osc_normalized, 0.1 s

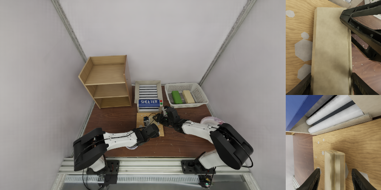R 314 -62 62, 46 59 -67, -7 -73 -68, 52. L 222 -31 51, 49 -41 -77, 1 -88 47, 70. Camera -42 39 795, 64 1 -77, 0 -100 -1

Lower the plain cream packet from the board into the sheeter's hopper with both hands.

[-0.002, 0.011, -0.012, 0.000, 0.000, 0.000, -0.15, 0.000, 0.000, 0.000, 0.000, 0.000, 0.000, -0.40]
